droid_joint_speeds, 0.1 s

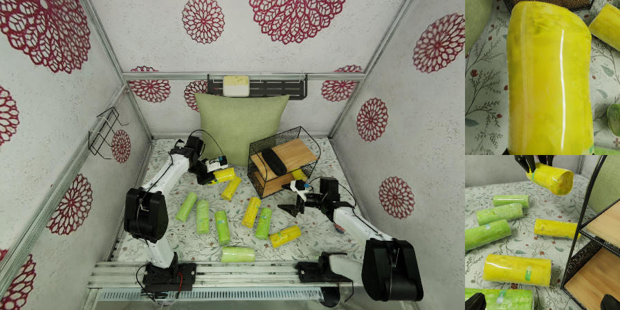R joints -1 71 30 -7 -65 -43, 259 -157 155, 31 90 -30, 94 -33 -1, 93. L joints -14 102 84 -57 27 59, 355 140 153, 13 -49 -86, -97 -24 -1, 42. Camera -115 61 898, 63 -1 -78, -1 -100 0

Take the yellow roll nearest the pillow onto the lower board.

[0.00, 0.00, 0.00, -0.01, 0.00, 0.00, 0.01, -0.39, -0.18, -0.07, -0.02, -0.08, -0.18, 1.00]
